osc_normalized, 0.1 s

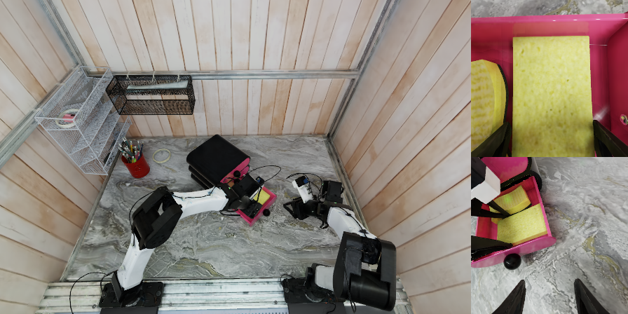R 290 -270 85, 52 54 -66, 49 -83 -29, 54. L 320 -110 35, 35 -35 -87, -70 -71 0, 81. Camera -123 -49 880, 64 0 -77, -2 -100 -1

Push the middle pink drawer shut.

[-0.023, 0.053, -0.012, 0.000, -0.002, -0.007, -0.14, 0.003, -0.001, 0.062, -0.005, -0.003, 0.000, -0.73]
